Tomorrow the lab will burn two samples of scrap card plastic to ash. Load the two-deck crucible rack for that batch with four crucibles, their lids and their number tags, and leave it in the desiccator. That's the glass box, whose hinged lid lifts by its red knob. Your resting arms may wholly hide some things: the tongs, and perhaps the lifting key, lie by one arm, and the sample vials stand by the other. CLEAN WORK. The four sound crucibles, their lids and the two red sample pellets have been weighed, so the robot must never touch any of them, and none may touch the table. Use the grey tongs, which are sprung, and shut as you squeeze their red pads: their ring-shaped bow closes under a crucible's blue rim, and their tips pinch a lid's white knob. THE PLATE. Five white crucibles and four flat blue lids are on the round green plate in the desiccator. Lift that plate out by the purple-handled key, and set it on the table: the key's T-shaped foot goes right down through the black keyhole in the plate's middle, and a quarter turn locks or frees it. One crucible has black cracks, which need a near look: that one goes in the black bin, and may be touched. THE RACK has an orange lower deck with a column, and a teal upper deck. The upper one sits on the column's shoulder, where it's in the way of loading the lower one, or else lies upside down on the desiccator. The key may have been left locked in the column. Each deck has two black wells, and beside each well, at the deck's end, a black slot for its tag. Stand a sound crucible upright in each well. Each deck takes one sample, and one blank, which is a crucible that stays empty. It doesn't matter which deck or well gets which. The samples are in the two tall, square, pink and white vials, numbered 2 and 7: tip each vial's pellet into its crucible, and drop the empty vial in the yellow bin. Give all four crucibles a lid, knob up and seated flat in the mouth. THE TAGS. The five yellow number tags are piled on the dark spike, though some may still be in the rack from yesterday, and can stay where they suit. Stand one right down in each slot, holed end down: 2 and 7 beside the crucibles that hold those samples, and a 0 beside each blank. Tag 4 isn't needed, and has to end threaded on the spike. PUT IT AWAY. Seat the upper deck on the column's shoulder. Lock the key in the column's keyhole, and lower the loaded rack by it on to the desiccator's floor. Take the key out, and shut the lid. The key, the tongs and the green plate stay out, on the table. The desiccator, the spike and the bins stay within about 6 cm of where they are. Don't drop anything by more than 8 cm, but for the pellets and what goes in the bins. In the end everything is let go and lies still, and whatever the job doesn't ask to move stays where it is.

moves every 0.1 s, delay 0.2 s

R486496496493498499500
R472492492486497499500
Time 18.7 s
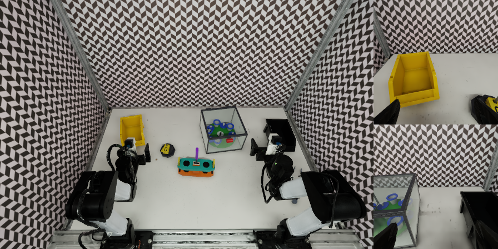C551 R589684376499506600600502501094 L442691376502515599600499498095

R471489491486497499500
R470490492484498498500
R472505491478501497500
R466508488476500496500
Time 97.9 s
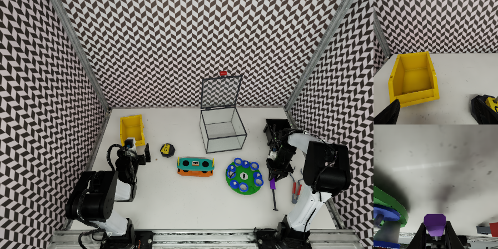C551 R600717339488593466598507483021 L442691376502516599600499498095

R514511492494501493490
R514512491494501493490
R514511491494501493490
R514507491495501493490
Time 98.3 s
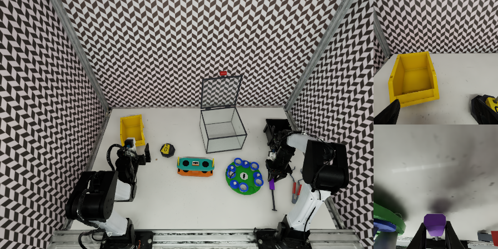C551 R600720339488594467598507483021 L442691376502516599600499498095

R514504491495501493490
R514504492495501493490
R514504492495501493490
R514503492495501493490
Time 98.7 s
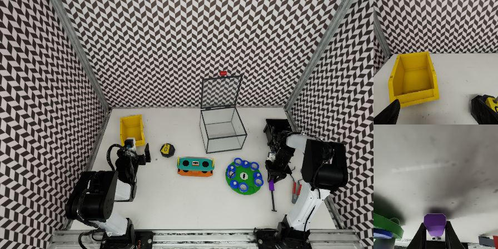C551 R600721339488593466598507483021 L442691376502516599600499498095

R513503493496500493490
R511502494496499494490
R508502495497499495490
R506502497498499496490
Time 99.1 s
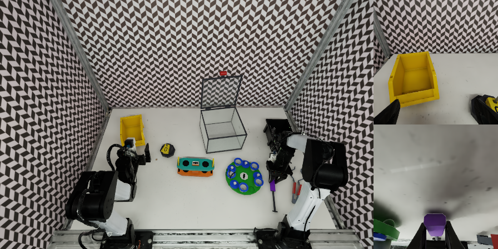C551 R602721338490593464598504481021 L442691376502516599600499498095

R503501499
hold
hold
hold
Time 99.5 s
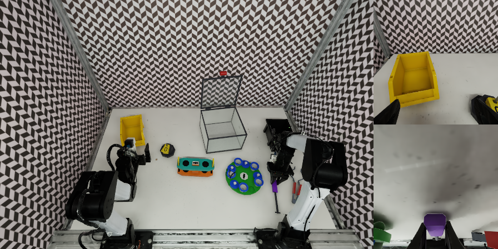C551 R603722337494592462598499482021 L442691376502516599600499498095

hold
R499501500500500501521
R499501500500500501521
R499500500500500501516
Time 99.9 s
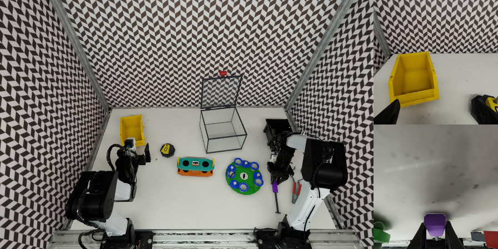C551 R604722337494592462598499482023 L442691376502516599600499498095

R497497501
R497497501
R497497501
R497480501
R497463501502500502500
R496439501504498502500
R494419502507497502500
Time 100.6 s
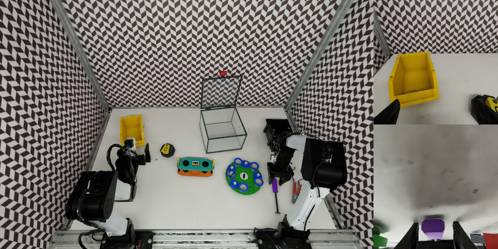C551 R604722336495592461598498482040 L442691376502516599600499498095

R490408500510495503506
R486408494510493504506
R478414488511491505507
R470418486513488505505
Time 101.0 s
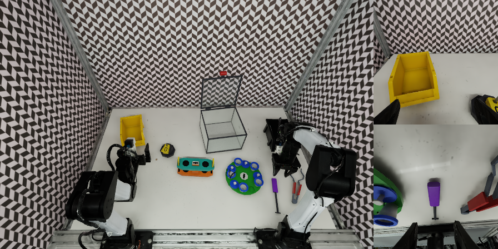C551 R605703340497595470599498483044 L442691376502516599600499498095

R463431485516486506506
R460441485519485506500
R459459486521485507506
R458471490522485507505
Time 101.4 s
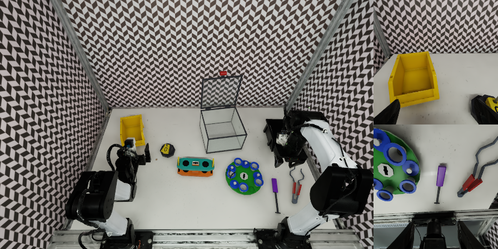C551 R598682339500599485600499495052 L442691376502516599600499498095

R459486492523485507505
R459496496524485507500
R462504500525486508500
R465505505525488508500
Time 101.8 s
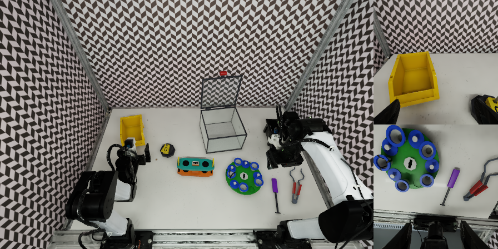C551 R587676335499600503599500512058 L442691376502516599600499498095

R471503509523491508500
R477501512521493507500
R482500512518495507500
R485499511516496506500
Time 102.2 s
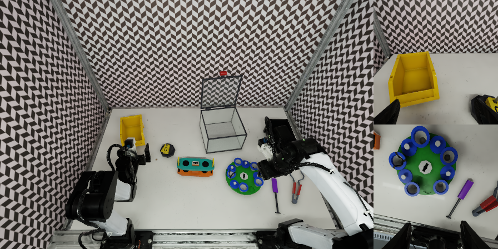C551 R579681332495598518597500526059 L442691376502516599600499498095

R486496510514496506500
R487495509513496506500
R488494508513496506500
R488494506512496505500
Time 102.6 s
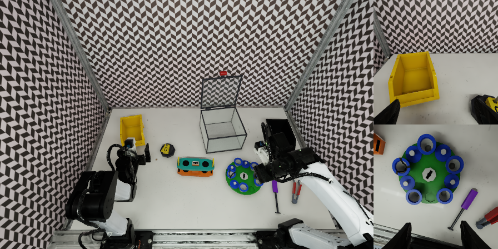C551 R576686333492596527596499529059 L442691376502516599600499498095

R488494506512495505500
R489492506511496505500
R491490506509497505500
R491487506508498505500
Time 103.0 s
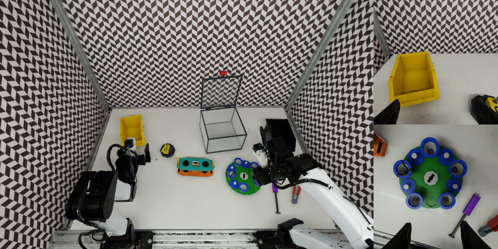C551 R575688333491594532595498532059 L442691376502516599600499498095

R491486506507498505500
R492487505507498504500
R492487504506498504500
R493489504505498504500
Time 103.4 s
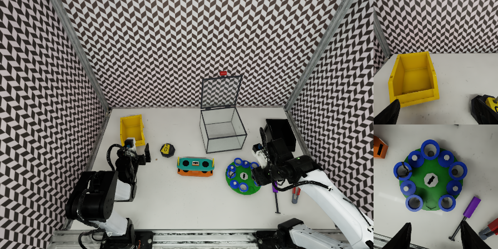C551 R575689333490594534595498532059 L442691376502516599600499498095

R495492503504499503500
R496494502502499502500
R497495502
R498497501
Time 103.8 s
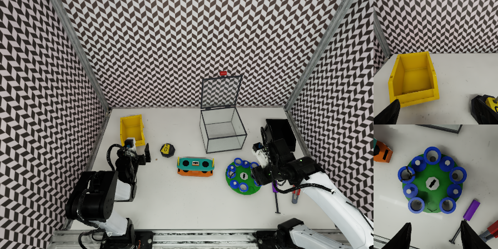C551 R574687334489592538594498533059 L442691376502516599600499498095

R498497501
R499498501
R499498501
hold
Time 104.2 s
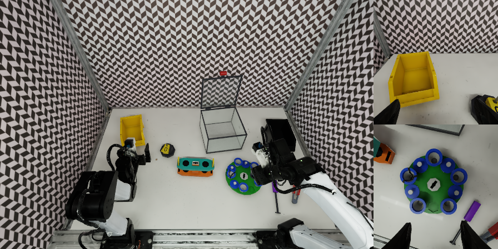C551 R573686334487591538594499533059 L442691376502516599600499498095

hold
hold
hold
hold
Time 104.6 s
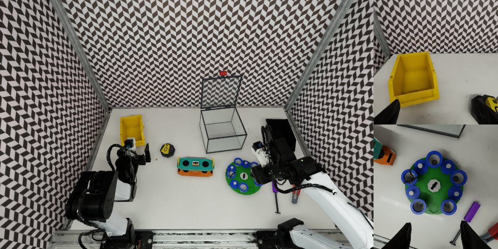C551 R573685335487591539594499534059 L442691376502516599600499498095

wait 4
R489509505
R478517511
R472521515
R473525519502504500500
R475526520503506500500
R477526519503506500500
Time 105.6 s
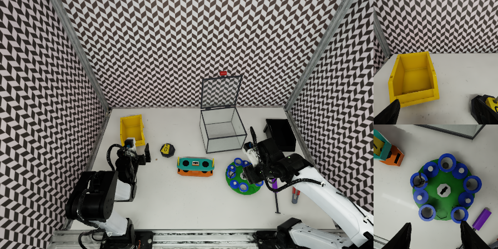C551 R565689337485592536593500538059 L442691376502516599600499498095

R485519515503506500500
R489516513503505500500
R492515511503505500500
R493518509502504499500
